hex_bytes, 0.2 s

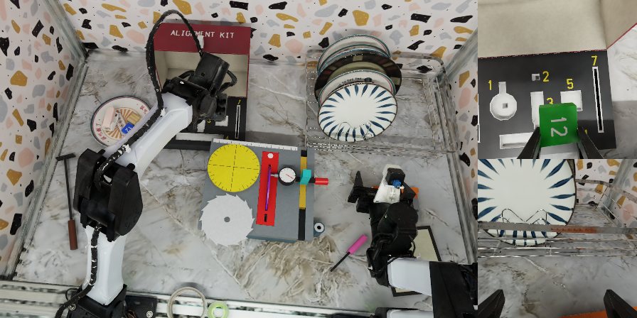R 360 799 330, 17 26 95, 99 -5 -16, 93. L -65 766 513, 8 87 48, 99 -2 -12, 33. Camera 887, 1 90 43, 100 -1 0

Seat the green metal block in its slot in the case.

8008008008008008000007198DC9278057BC824FFF
